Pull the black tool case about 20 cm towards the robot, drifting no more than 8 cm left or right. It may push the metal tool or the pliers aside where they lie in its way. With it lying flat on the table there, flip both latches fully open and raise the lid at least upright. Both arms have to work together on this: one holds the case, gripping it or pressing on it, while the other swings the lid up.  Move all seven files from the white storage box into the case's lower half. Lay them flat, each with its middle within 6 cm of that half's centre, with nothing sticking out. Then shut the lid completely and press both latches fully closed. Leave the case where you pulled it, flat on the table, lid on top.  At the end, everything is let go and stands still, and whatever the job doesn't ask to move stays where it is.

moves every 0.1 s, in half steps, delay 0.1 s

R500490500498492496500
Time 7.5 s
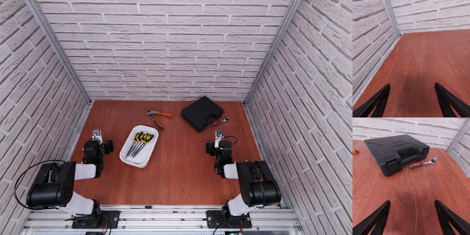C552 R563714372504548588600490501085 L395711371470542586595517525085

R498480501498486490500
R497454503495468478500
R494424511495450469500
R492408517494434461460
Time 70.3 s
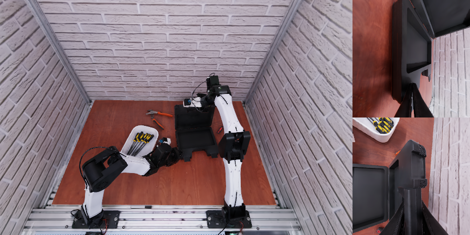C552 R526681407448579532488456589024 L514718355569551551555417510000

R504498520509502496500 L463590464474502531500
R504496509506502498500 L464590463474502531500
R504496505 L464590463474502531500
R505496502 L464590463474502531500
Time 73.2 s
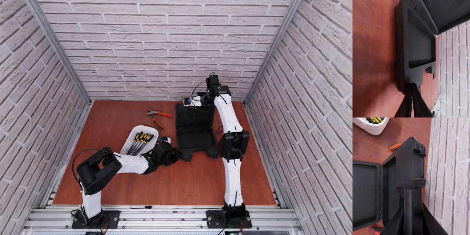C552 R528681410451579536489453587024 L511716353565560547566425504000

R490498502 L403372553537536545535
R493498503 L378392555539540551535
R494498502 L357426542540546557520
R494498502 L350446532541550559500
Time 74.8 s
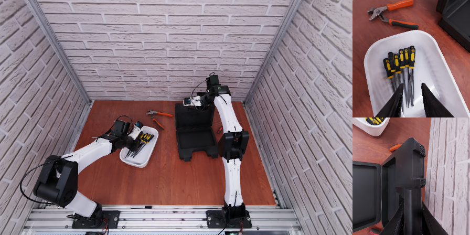C552 R527681411450578536489452587024 L452709367535582545581498442034

L506452513515500494500
L505468511511500495500
L504484509506500498500
L501492508
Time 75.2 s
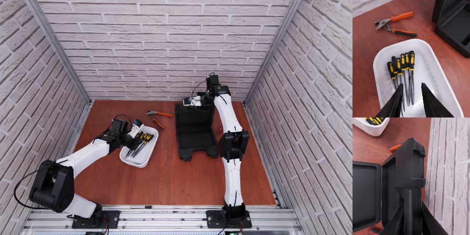C552 R527681411450578536489452587024 L453704367537579550581499441034

L501492508
L501492508
L502494506
L502494506
L502496504
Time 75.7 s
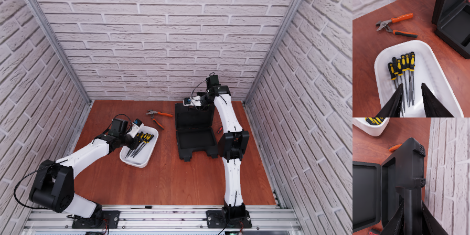C552 R527681411450578536489452587024 L453703368537578550581499441034

hold
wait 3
L508508508
L514514518
L531532537
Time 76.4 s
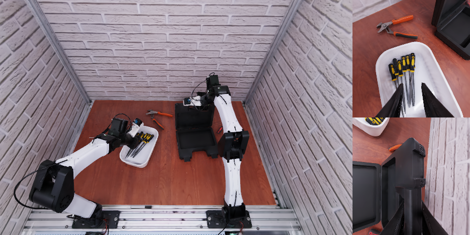C552 R527681411449578536489452587024 L453702369537577551581500441034

L543550553498496501500
L542570547
L533576540
L516566526
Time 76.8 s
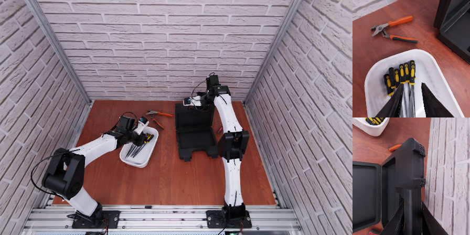C552 R527681411449578536489452587024 L459709376538578550580499441034

L509554520
L506546508
L503548501
L499554492494498502500
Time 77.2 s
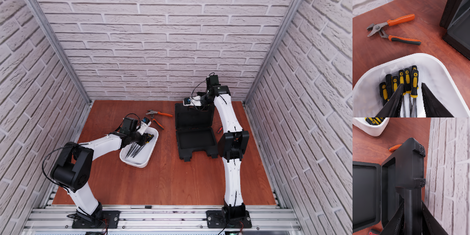C552 R527681411449578536489452587024 L461714380538575554581500442034

L496560486493498503500
L494558481489498505500
L492554475487496506500
L491552474485496506500
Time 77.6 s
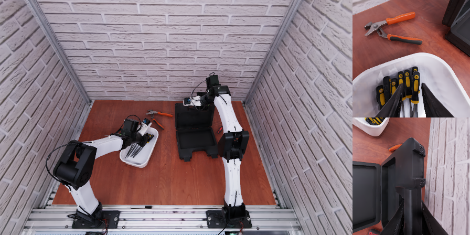C552 R527681411449578536489452587024 L461717381538576553581500442034

L489554470485496506500
L490552472485498506500
L490550472485498506500
L492544475487498506495
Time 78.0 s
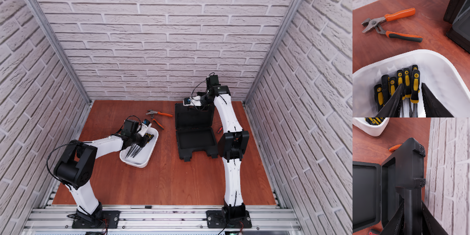C552 R527681411449578536489452587024 L461719380538576552581500442034

L492542475487498506495
L492542475487498506492
L492542475487498506492
L492538477489498505492
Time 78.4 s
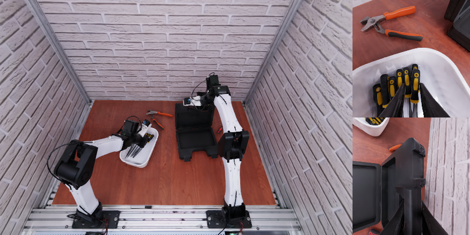C552 R527681411449578536489452587024 L461720379537577552581499442026

L495526485493498503492
L496518486494498502492
L496518486493500503492
L496518486493500503493
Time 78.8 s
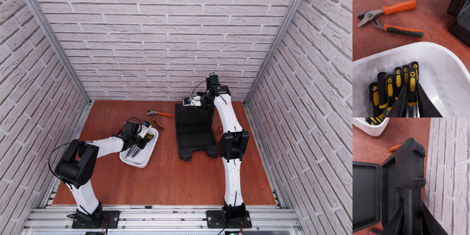C552 R527681411449578536489452587024 L460722379537578551582499443015

L496518486493500503495
L496516486493500503495
L496516486493500503506
L496516486493500503500
